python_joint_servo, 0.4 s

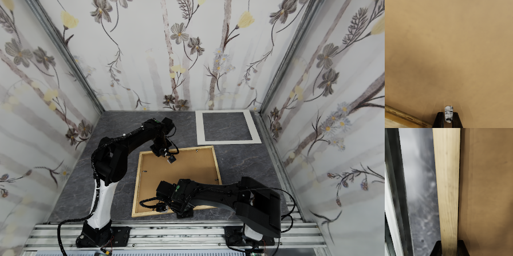R joints 69 99 60 -51 0 -27, 101 -33 26, 0 -1 -100, 100 10 0, 13. L joints -28 131 105 -66 1 111, 386 100 25, -2 1 -100, -64 76 2, 8. Camera -60 -60 803, 64 -1 -77, -1 -100 1
right.servo_j([1.205, 1.722, 1.046, -0.891, 0.001, -0.466])
right.gripper.move(0.013)
left.servo_j([-0.490, 2.278, 1.841, -1.155, 0.025, 1.938])
left.gripper.move(0.008)

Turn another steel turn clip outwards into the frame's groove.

right.gripper.move(0.000)
left.servo_j([-0.486, 2.278, 1.858, -1.174, 0.026, 1.802])
left.gripper.move(0.000)
